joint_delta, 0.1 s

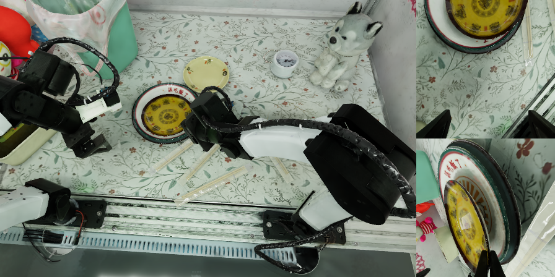R joints 51 92 39 6 -4 91, 242 9 61, 41 59 -70, -44 -54 -72, 2. L joints -17 59 48 -65 12 35, 175 214 137, 18 -27 -94, -81 -58 1, 91. Camera -98 -76 717, 43 3 -90, 6 -100 -1

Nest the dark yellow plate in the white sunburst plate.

R507514507552548512498 L503493489504510527501
